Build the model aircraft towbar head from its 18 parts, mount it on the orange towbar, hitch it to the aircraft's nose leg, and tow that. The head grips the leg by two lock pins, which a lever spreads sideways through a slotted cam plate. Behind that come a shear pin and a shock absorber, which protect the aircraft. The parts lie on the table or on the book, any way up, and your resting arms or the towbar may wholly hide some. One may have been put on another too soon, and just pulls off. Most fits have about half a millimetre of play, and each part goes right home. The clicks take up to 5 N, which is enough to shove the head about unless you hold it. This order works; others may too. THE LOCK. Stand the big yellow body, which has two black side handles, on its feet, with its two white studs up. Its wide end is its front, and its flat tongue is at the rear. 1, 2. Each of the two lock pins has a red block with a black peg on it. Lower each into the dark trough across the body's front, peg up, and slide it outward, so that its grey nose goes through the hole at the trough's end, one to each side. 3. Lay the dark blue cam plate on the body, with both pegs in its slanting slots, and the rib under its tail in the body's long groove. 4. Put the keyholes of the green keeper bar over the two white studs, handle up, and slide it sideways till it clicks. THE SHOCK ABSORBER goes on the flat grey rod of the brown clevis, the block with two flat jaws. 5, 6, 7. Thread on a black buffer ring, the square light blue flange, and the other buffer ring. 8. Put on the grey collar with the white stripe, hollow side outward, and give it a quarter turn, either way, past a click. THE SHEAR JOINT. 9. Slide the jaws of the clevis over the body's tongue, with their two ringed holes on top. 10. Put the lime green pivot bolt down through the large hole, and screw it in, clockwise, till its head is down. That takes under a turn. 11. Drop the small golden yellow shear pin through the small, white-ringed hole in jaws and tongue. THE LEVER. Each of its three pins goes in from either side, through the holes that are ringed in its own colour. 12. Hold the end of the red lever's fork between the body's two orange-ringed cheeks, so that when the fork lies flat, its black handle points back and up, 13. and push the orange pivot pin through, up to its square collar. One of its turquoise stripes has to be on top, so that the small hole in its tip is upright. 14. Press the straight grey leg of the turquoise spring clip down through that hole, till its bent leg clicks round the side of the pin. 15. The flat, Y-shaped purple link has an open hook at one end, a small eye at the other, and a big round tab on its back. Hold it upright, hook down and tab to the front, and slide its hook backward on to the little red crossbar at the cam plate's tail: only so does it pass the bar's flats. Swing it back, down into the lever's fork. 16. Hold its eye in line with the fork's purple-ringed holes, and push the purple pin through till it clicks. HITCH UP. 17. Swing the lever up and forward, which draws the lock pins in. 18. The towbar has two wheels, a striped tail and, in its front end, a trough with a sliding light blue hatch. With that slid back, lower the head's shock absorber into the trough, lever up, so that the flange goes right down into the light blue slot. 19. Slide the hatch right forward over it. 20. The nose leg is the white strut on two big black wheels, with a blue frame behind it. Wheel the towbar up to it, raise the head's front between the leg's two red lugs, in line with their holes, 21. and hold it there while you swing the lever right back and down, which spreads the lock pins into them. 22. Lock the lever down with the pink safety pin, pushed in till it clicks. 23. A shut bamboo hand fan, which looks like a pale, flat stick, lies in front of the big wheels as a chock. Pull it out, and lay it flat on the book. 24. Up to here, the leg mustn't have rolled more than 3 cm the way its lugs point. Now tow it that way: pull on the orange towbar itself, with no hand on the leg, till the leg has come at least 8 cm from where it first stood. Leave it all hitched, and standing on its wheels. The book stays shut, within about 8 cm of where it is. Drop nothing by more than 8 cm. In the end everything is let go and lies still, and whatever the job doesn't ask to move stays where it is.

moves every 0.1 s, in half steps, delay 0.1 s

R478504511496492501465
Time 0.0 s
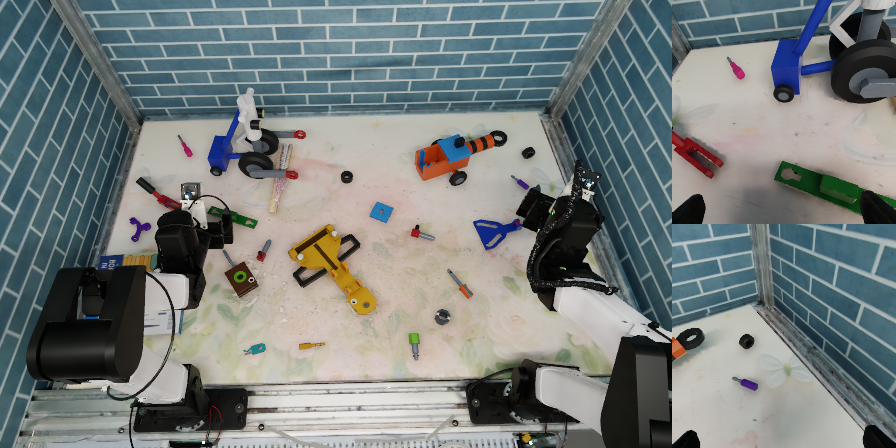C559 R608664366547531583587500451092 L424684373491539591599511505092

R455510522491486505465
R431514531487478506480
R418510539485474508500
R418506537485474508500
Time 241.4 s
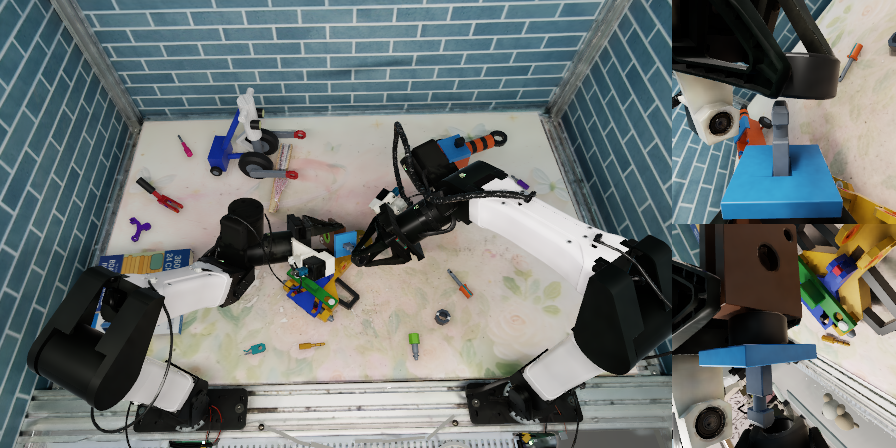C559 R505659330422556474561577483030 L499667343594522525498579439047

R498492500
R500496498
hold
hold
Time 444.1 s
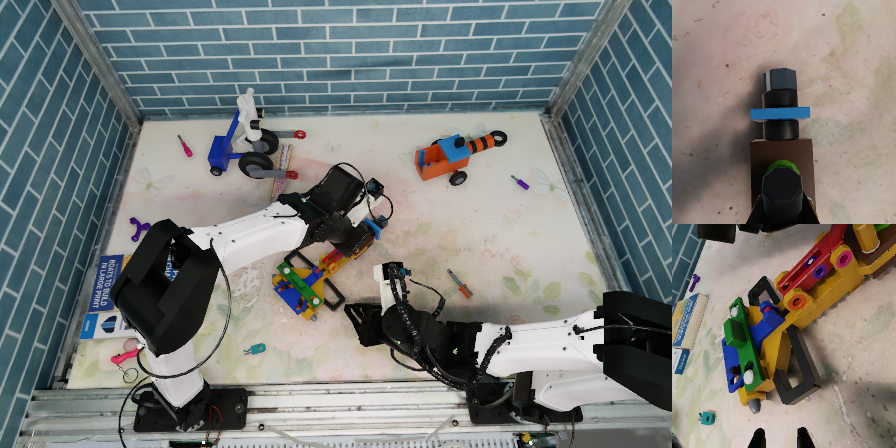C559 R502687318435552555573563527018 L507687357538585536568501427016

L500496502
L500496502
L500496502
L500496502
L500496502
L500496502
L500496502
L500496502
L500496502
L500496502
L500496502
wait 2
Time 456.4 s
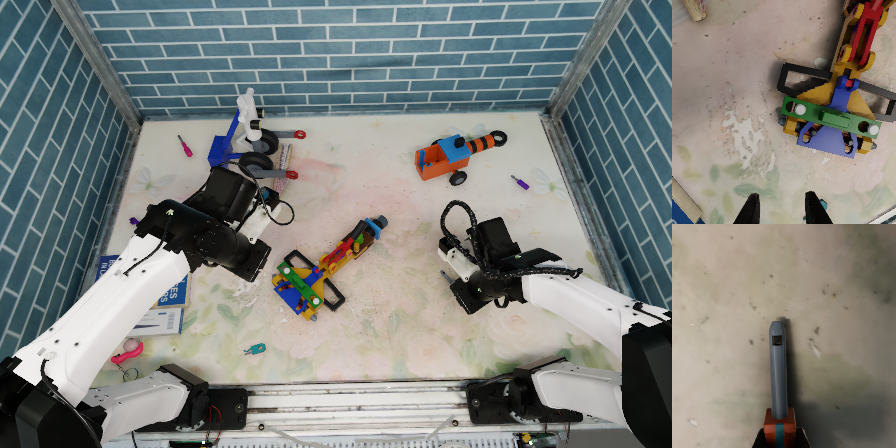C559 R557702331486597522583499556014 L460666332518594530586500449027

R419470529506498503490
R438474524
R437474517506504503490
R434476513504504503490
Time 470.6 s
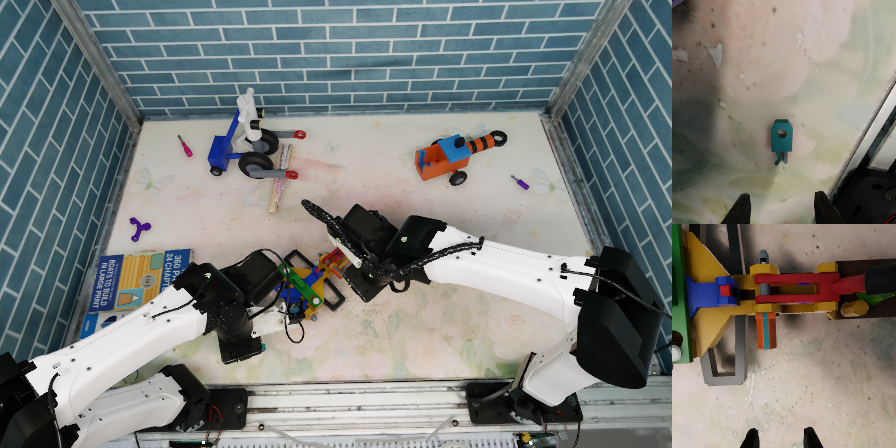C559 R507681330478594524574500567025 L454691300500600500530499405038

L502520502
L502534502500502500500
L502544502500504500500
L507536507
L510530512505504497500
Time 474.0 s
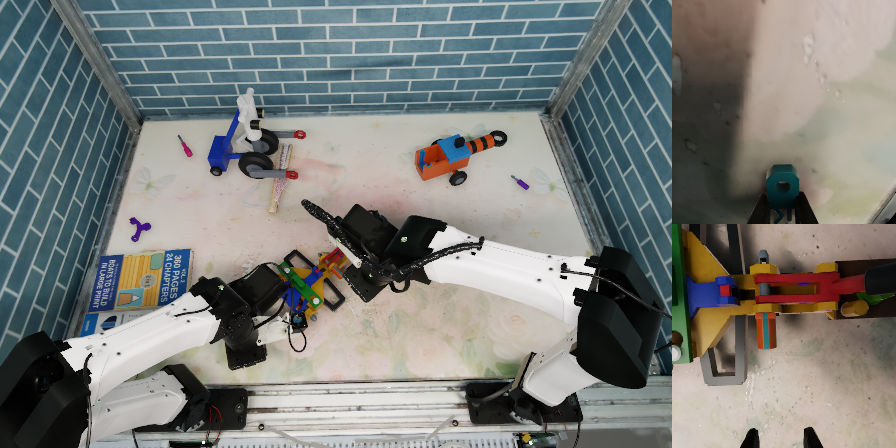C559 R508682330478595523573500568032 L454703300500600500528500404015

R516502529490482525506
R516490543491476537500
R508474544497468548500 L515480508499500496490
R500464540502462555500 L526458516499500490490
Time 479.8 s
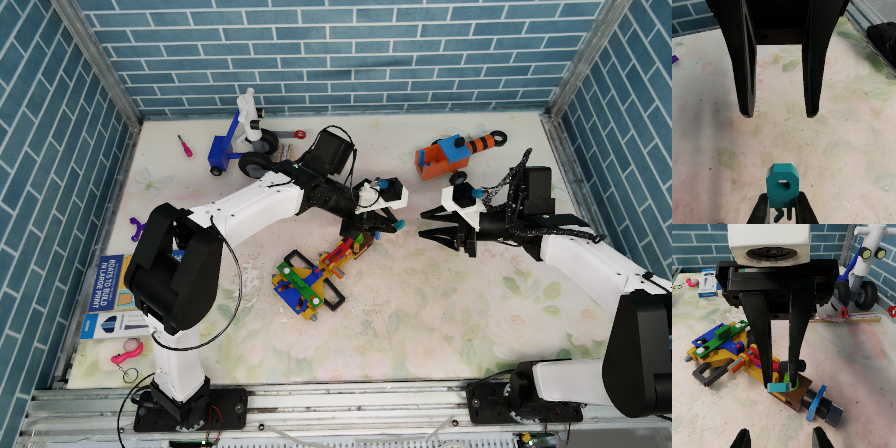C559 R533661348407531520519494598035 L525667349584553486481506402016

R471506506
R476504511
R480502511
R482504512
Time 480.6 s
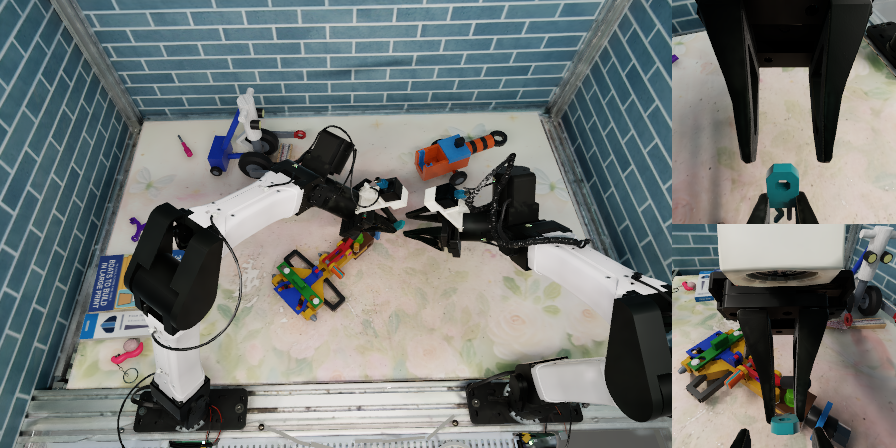C559 R527661349407530521520493598035 L525667349584553486481505402016

R485516508
R491514507
R497512506
R497512504
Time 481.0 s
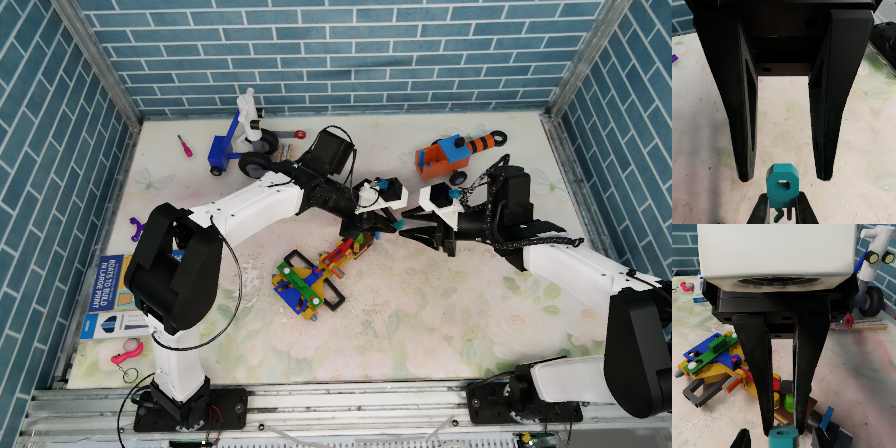C559 R526662349407530521520494598035 L525667349584553486481505402016

R497512504
R497514504
R498512502
R498508500
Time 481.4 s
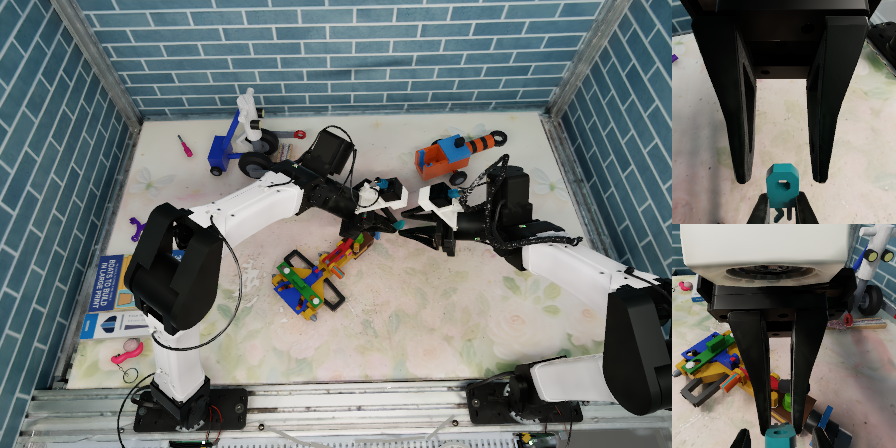C559 R526663350407531521520494598035 L525667349584553486481505402016

hold
hold
hold
R500500500500500500472
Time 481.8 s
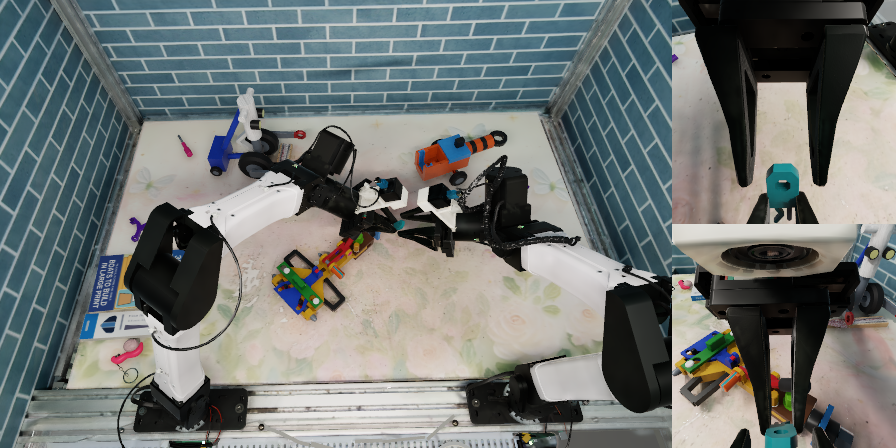C559 R525663350407531521520494598028 L525667349584553486481505402016

R500500500500500500472
R500500500500500500486
R500500500500500500492
R500500500500500500492
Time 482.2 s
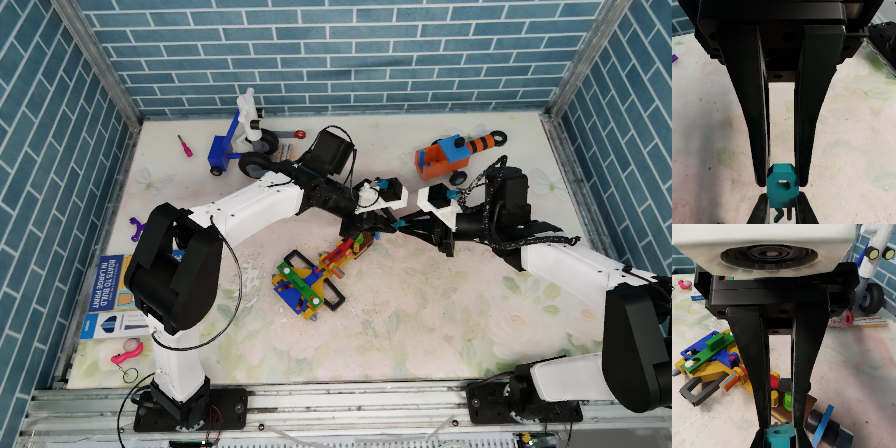C559 R525663350407531521520494598016 L525667349583553486481505402016

R500500500500500500492
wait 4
L500500500500500500522
L500500500500500500522
L500500500500500500516
hold
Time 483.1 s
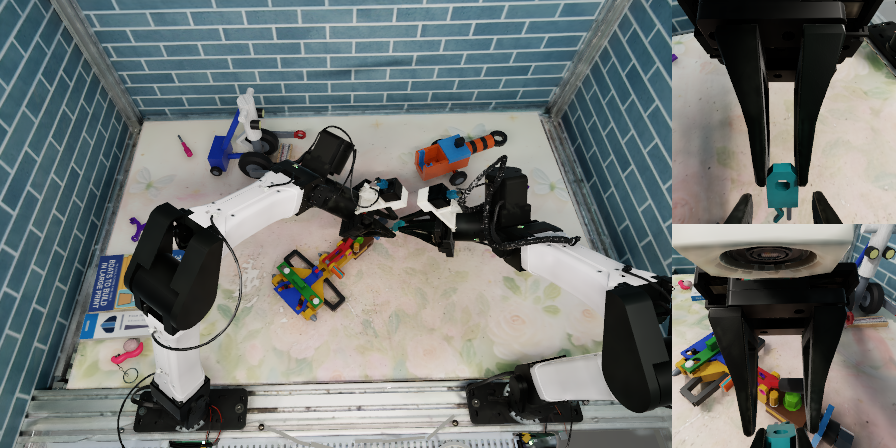C559 R525663350407531521520494598016 L525667349583553486481505402036

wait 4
L479486503
L457474506
L438476513516498498500
L434474513533498497500
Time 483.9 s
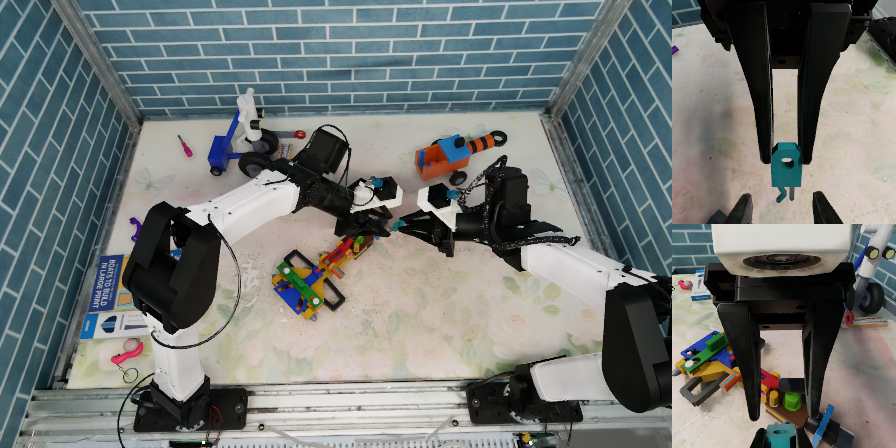C559 R525663350407531521520494598016 L517669351582556489483505402036

R510500501498502500490 L439472506547500495500
R522500501498502498490 L448470511559500494500
R499502510487508490490 L451474519565498495500
R471504516476512481490 L452478526567496497500
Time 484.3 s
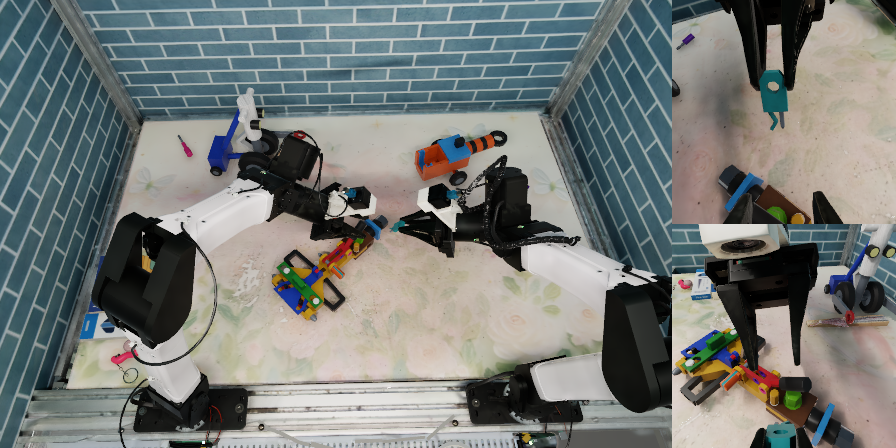C559 R526664350408534522522497598016 L507671350582557501484524404036

R448500527471518474490 L452480528569494500500
R437504530468522471490 L451478530571494500500
R442516528464530469490 L450476527570492502500
R446522527462536466490 L448474527570492502500
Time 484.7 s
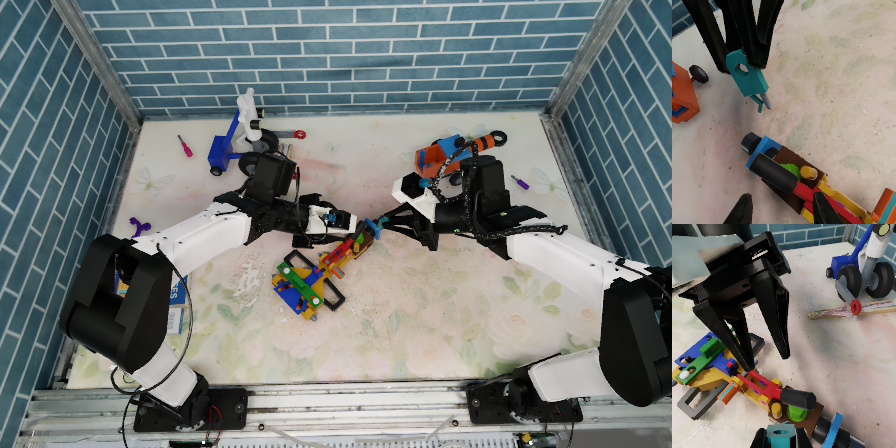C559 R515664352414546521526504597016 L499674351581557516486545412036

R444518522467540465490 L448472523570490504500
R445514519471544464490 L446470523570490506500
R446508513477546462490 L445470519570488508500
R446506509481550463490 L443468518570488508500
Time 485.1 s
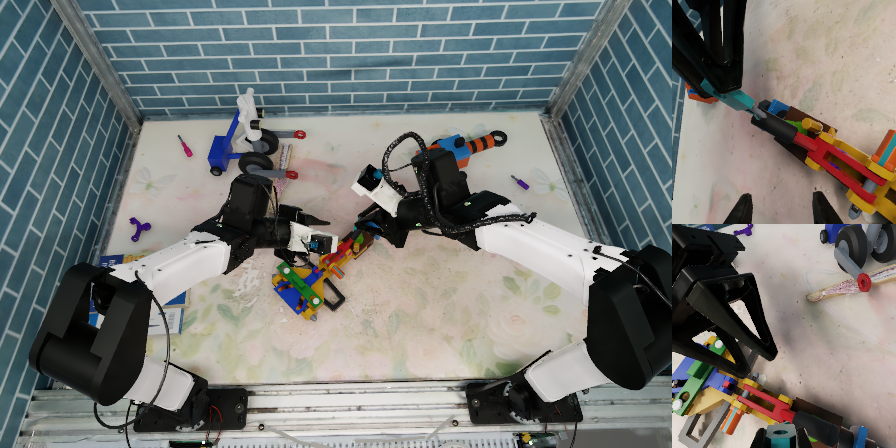C559 R501666353428564526542511590016 L488677351576553537487568428036

R447504503487554464490 L441470514567486509500
R448502497493556467490 L440468514567486511500
R453514491500556470490 L440468510567484513500
R461524490506554475490 L442466508565484513500
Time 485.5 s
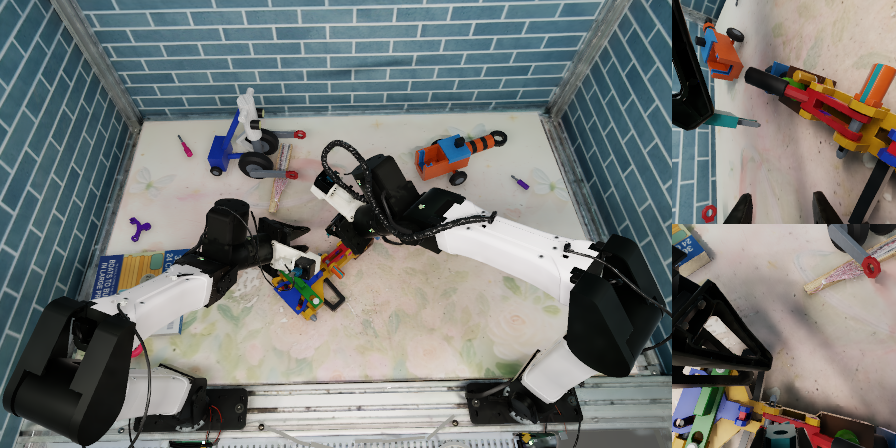C559 R489667349442574534557507582016 L479679349571548552485581444036

R484522502507546481490 L460462511553488509500
R504528517506534489490 L464460511548488507500
R513524526505524497490 L468458512544488506500
R514524528506518501490 L467466505540488506500
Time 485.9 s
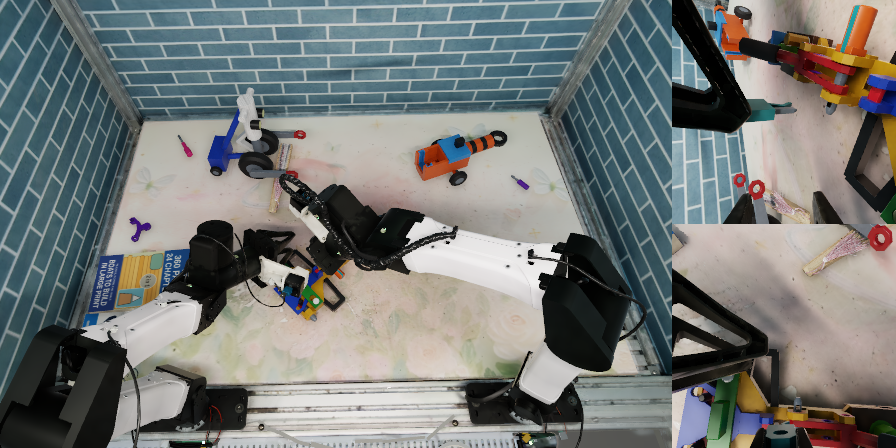C559 R486673346455578542568500573016 L472680348564541565482590460036

R509530521504512501490 L471466506536490505500
R507522521504508501490 L481464509530492504500
R501514520506508503490 L485464508526492502500
R501510520506506503490 L487464508524494501500
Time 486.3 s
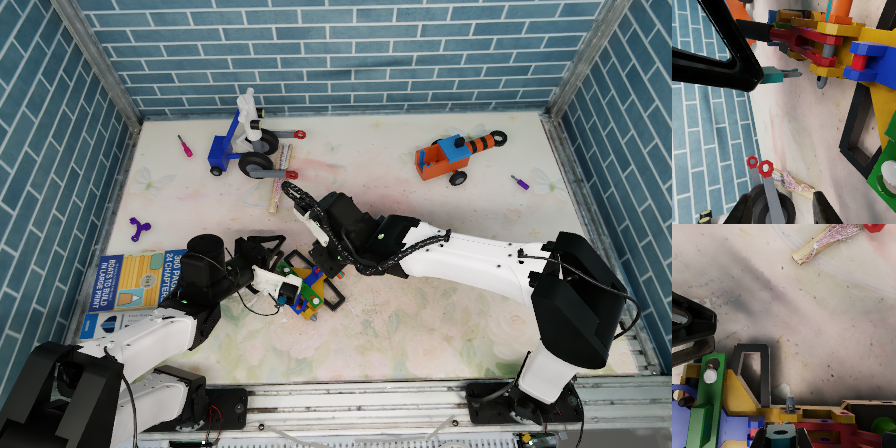C559 R486678346456579543570500572016 L469679348561538569480592467036

R503512519506506503490 L485470504522494501500
R503514519504506503490 L485472504522494501500
R503516519504506503490 L485472504522494501500
R501514518504506503490 L487470504520494501500
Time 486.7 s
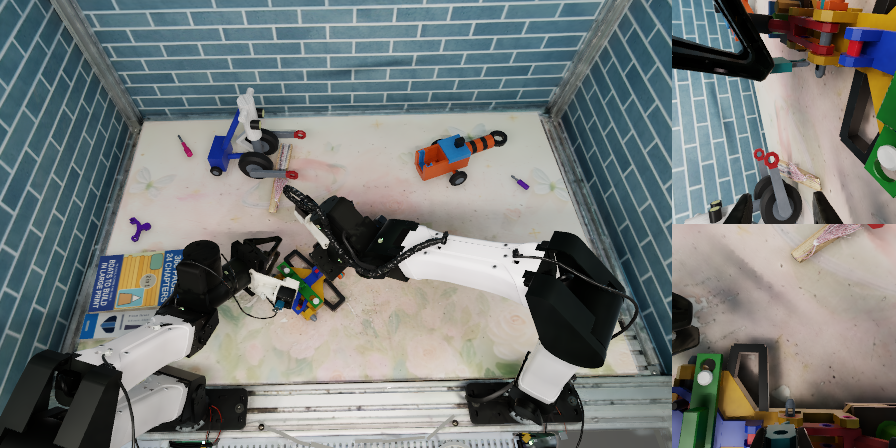C559 R486681346456578544570499572016 L466680346559536572478593472036

R503508519504506503490 L491468507518494499500
R503502519504506501490 L495466509516496498500
R506502517502506500490 L497470510514496498500
R506502517502506500490 L499472510512496498500
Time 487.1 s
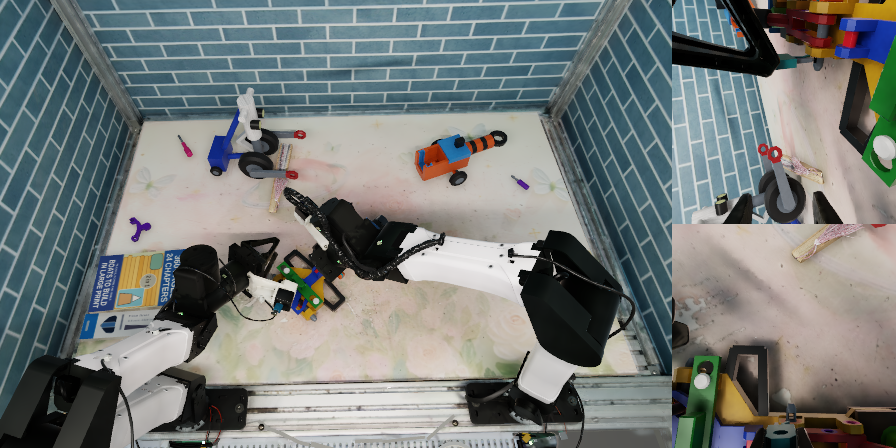C559 R486681346455578544570500572016 L466679346558534574478594474036

R506502515502506500490 L499472508512496498500
R506502515502506500490 L499476506510498497500
R506500515 L501482504506500497500
R505498511 L502494500
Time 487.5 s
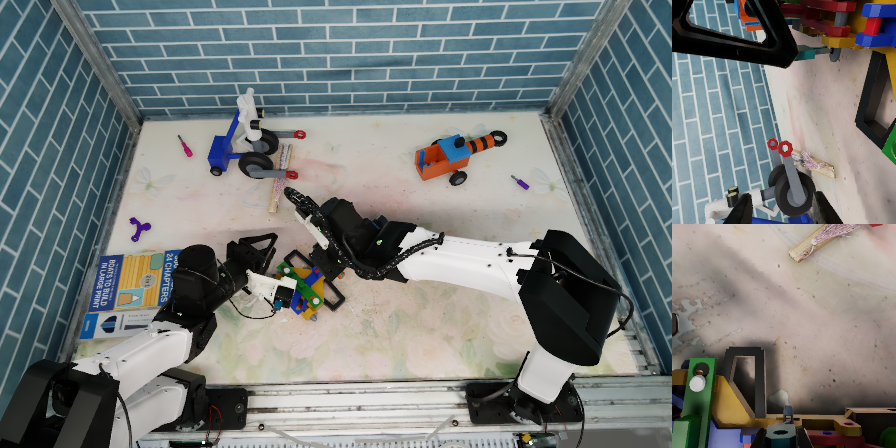C559 R487682348457578545571499570016 L465676348557529576479595479036

R501496506
R498496502
R498496500
L502504498
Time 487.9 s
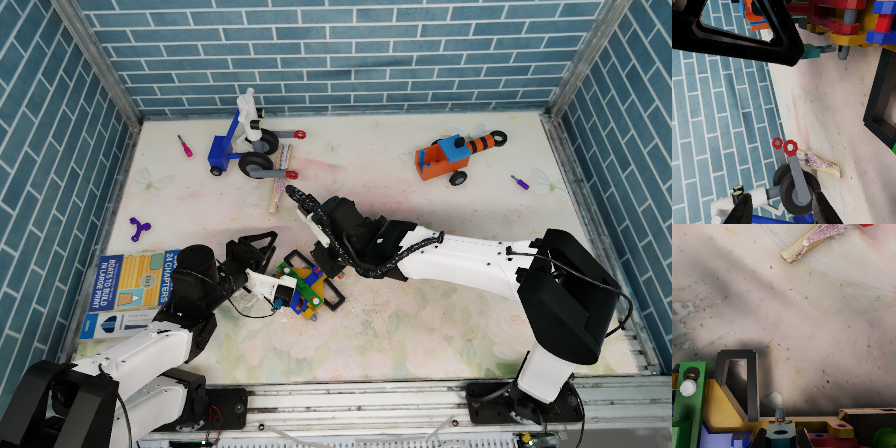C559 R487682349457578546572499570016 L465675348557529577479596479036

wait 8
R500500500500502500490
R500504502500504500490
hold
hold
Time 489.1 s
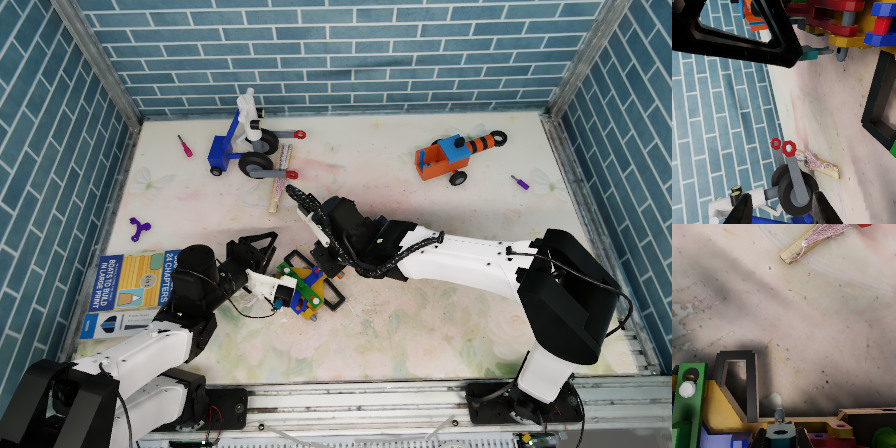C559 R487682349457577546573499569016 L466676348558529576480596479036

R500504502
hold
R500504500
R500504500
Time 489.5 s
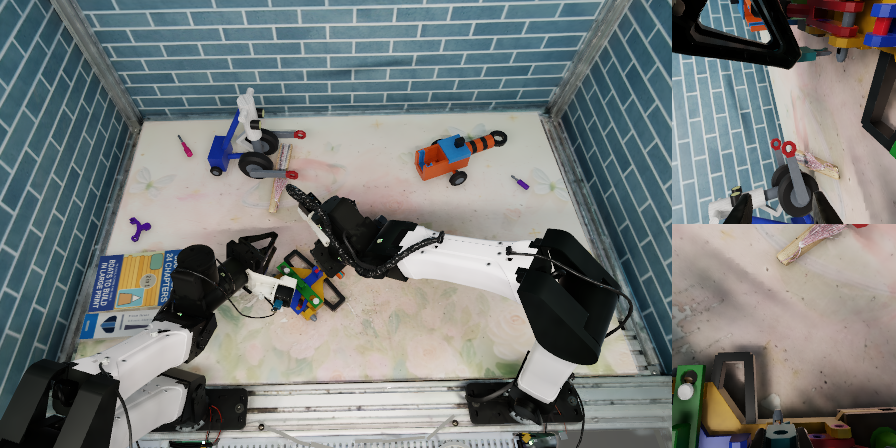C559 R487682349457577547573499568016 L466676348558529576480596479036

R500504500
hold
hold
hold
hold
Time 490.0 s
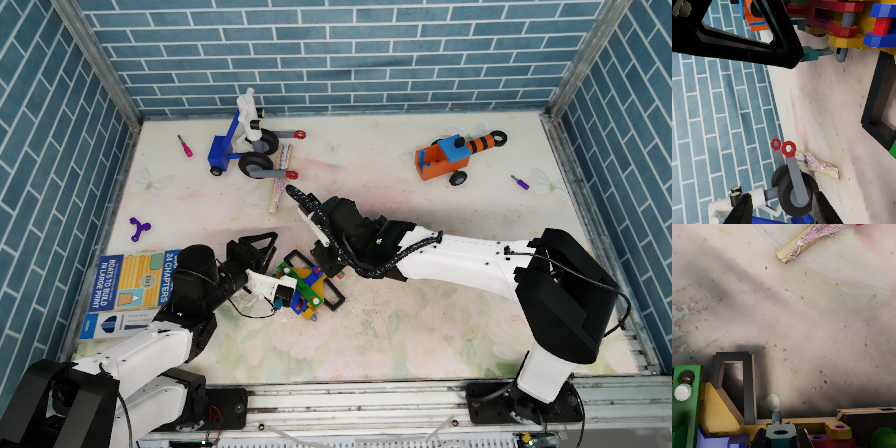C559 R487682349458577547573499568016 L466676348558529576480596478036

hold
R500502500
hold
R500504500
R500506498
R500508498
R502508498
R504510499
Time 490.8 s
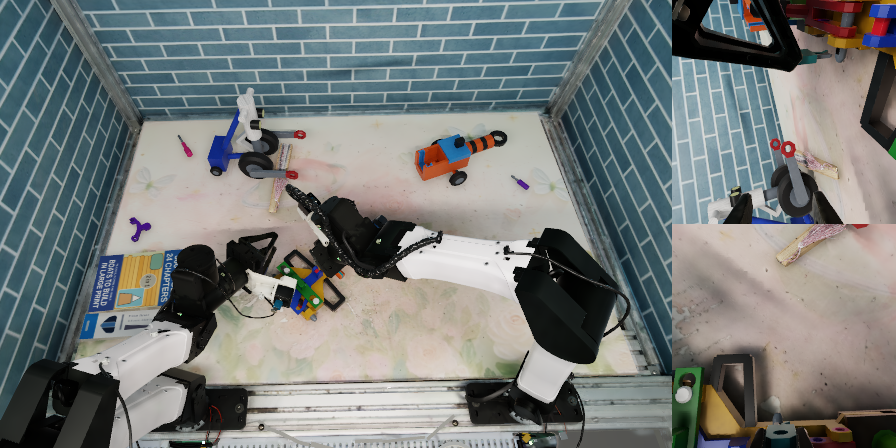C559 R487682349457577547573499568016 L466676348558529576480596478036

R504510499
R503512496
R503512496
R503514496
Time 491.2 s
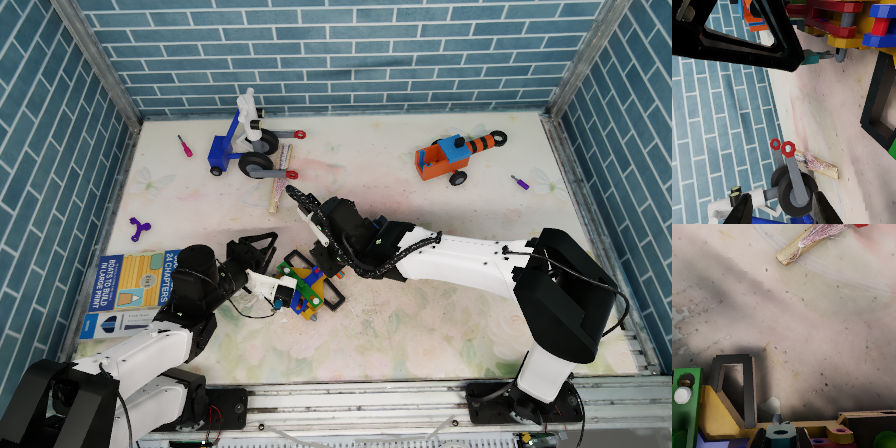C559 R487683349457577547573499568016 L466676348558529576480596478036

R504514499
R504512499
R504512499
R505512497
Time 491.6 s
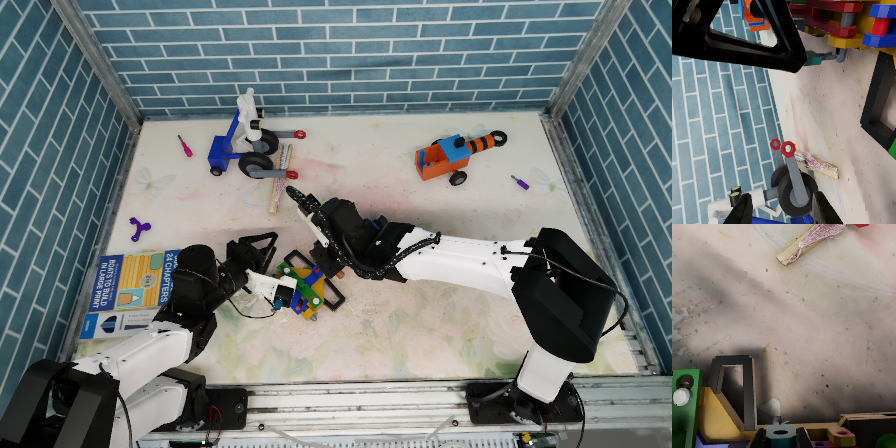C559 R487683350457577548573499568016 L466676348558529576480596478036

R505512497
R505512495
R507512495
R507510495
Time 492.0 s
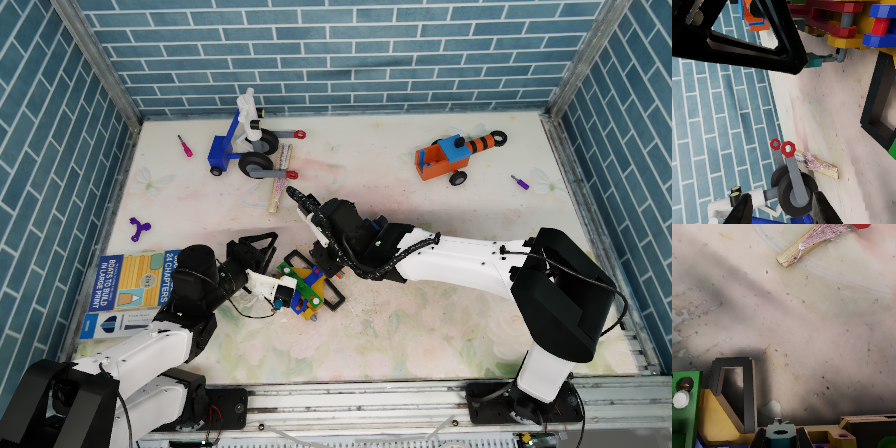C559 R486683350456576548573499568016 L466676348558529576480596478036

R507510495
R507510495
R507510495
R507510495
R507510495
R507510495
R507510495
R505510495
R507508495
R507508495
R507508495
R505508495
R505508495
R505508497
R505506497
R505506497
R503506496
R504506499
R506494497
R507482495497500495490
R507478493497500494490
R505474495
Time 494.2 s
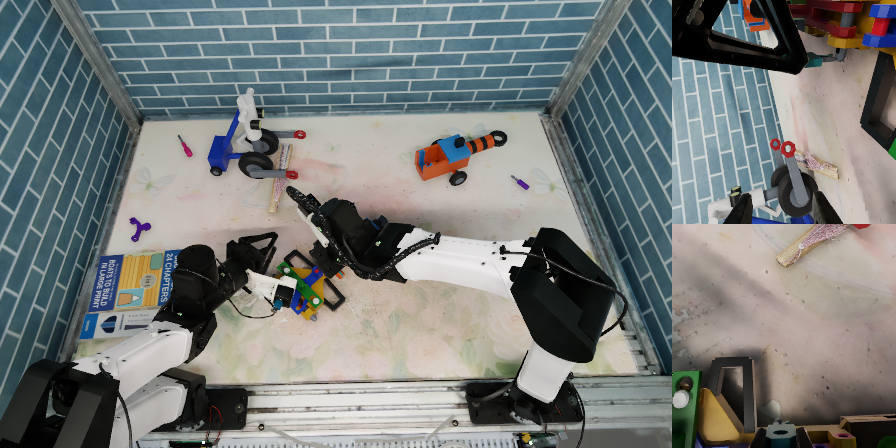C559 R487683349458577547573499568016 L466676348558529576480596478036

R504474499
R500474502
R497478504
R497482504
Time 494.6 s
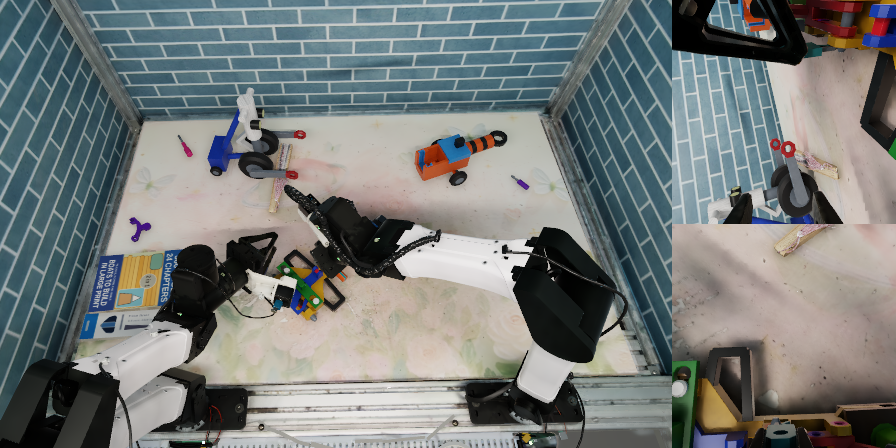C559 R488683349460579546573498568016 L466676348558529576480596478036

R495486503
R495488503503500505490
R495490503
R495492503
R497494504
R498496502
R498496502
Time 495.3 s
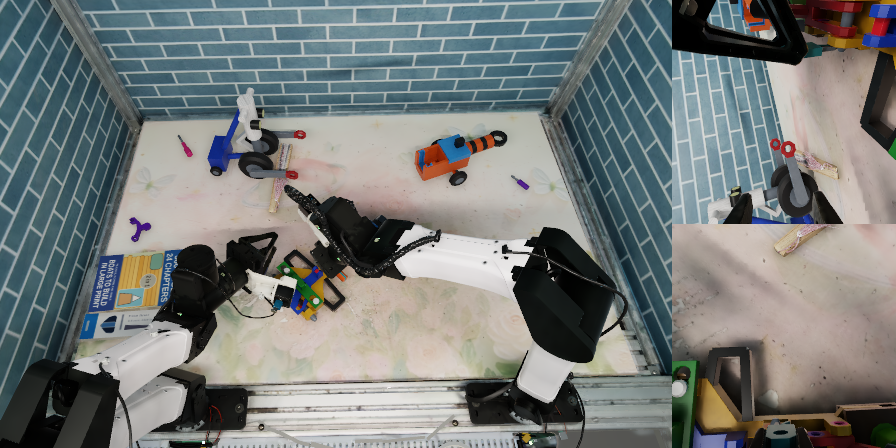C559 R488683349460579546574498568016 L466676348558529576480596478036

R498496502
R498494502
R498494500
R498496500
R498494500
R498494502
R498494502
R499490504
R501484506501502506490
R500476502503500506490
R495466495503500506490
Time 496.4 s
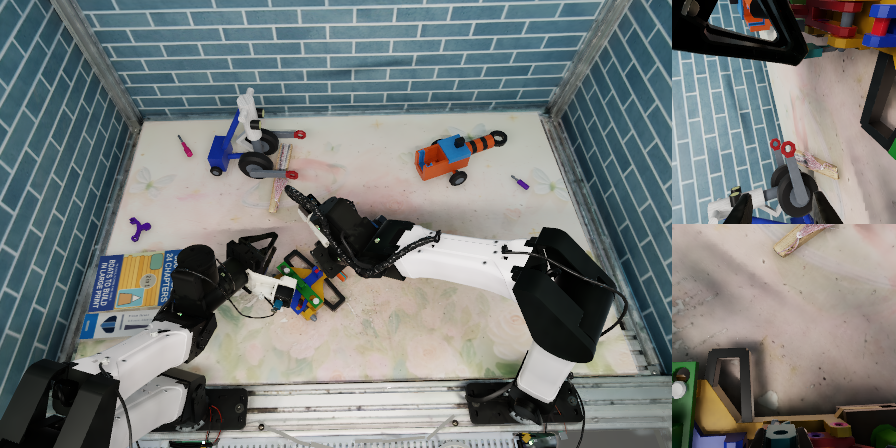C559 R488683349460579546574498568016 L466676348558529576480596478036

R506462483503500506490
R516458474503500506490
R532458458503500506490
R540460445503500506490
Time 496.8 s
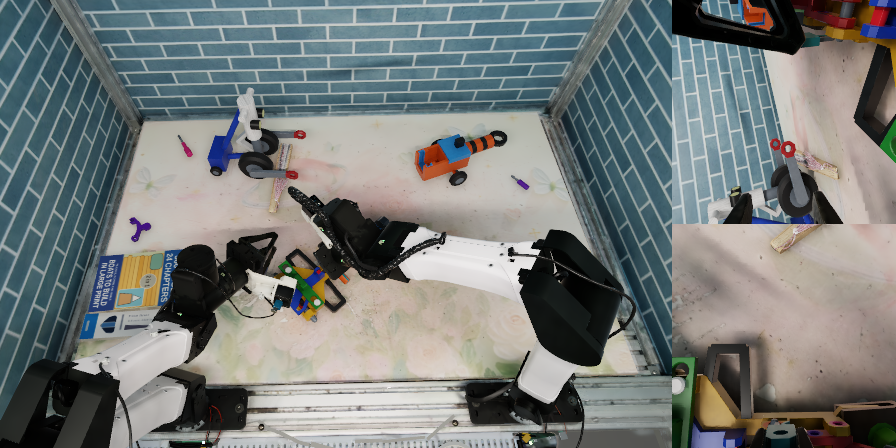C559 R492683347461580547575497567016 L466676348558529576480596478036

R537464437503498508490
R529466437504496513490
R515474448504496515490
R500476460507496519490
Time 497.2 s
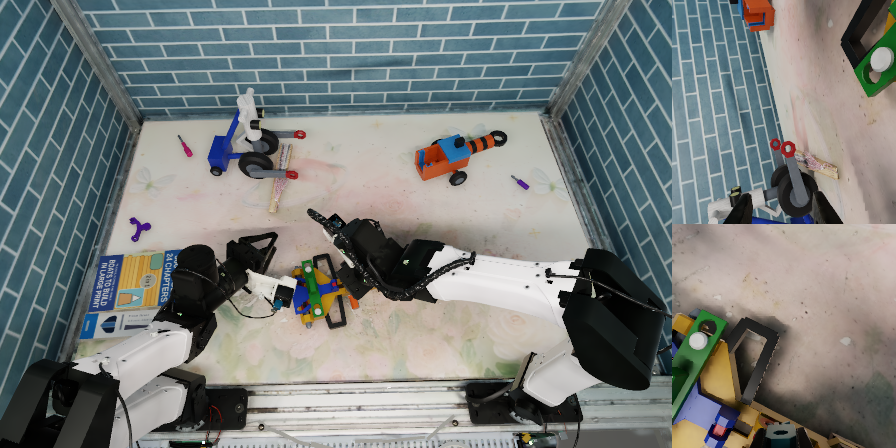C559 R503685336465582546575494566016 L466676348558529576480596478036

R489488476505496519490
R484502482506496517490
R480500485502494514490
R482508485498494512490
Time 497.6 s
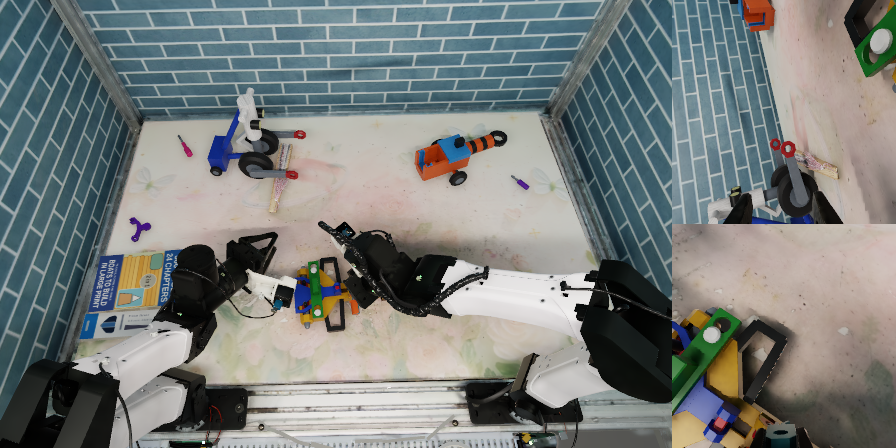C559 R504685336462578550576495565016 L466676348558529576480596478036

R482516485497494510490
R484520486495492507490
R482522487493492505490
R481524489494492503490
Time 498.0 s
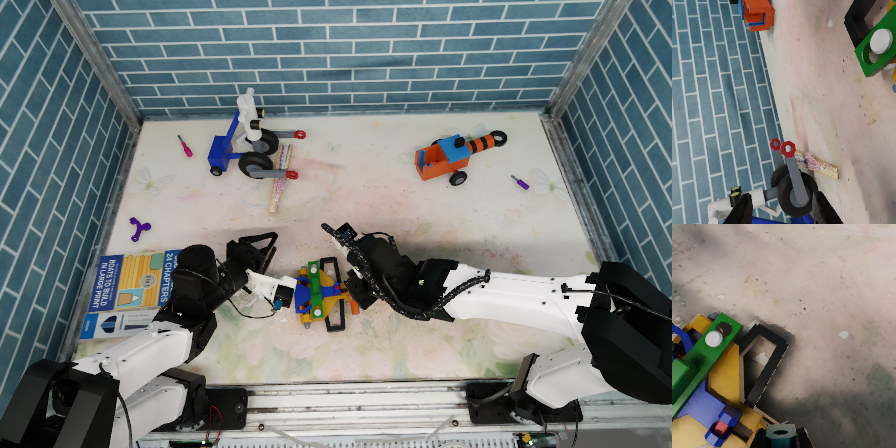C559 R503685336461576552576496564016 L466676348558529576480596478036

R479524491492492501490
R479522493492492501490
R472498496495492507490
R472496498495492507490
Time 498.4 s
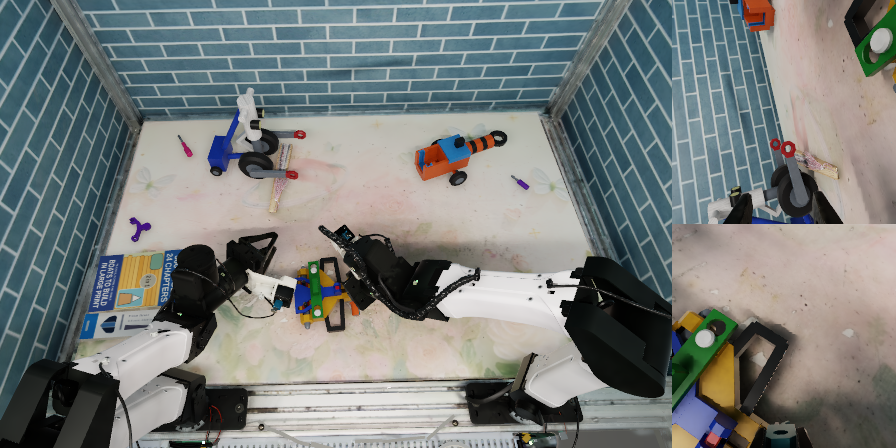C559 R503688337462577551577495564016 L466676348558529576480596478036

R470498498495492507490
R472498500495492507490
R474498498497492508490
R480492501499494506490
